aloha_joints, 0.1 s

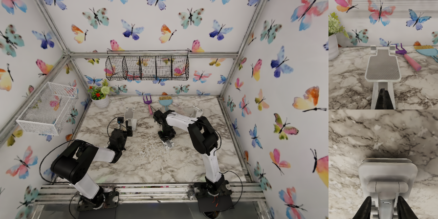R joints 36 120 88 -61 0 13, 305 -84 38, -5 -1 -100, 37 -93 -1, 35. L joints -27 98 27 61 -20 -4, 395 167 137, 98 -12 -16, -12 -99 0, 0. Camera -127 -23 875, 64 -6 -77, -9 -100 0
[-0.474, 1.714, 0.471, 1.062, -0.345, -0.068, 0.00, 0.625, 2.087, 1.533, -1.067, -0.008, 0.232, 0.38]

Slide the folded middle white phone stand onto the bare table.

[-0.474, 1.714, 0.471, 1.062, -0.345, -0.068, 0.00, 0.620, 2.101, 1.520, -1.060, -0.001, 0.225, 0.38]
